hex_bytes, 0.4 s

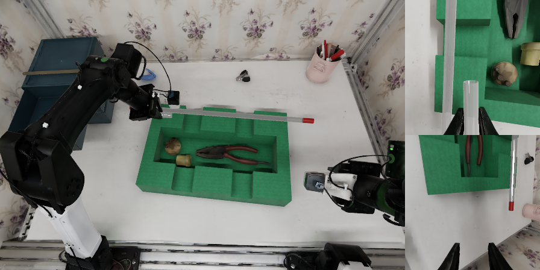R 277 545 172, -19 84 51, 14 -49 86, 32. L -160 611 403, 37 92 12, -5 15 -99, 15. Camera 748, -4 88 47, 100 4 0

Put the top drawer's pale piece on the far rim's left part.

800800800800800800A318337DD8B27F2818836E80
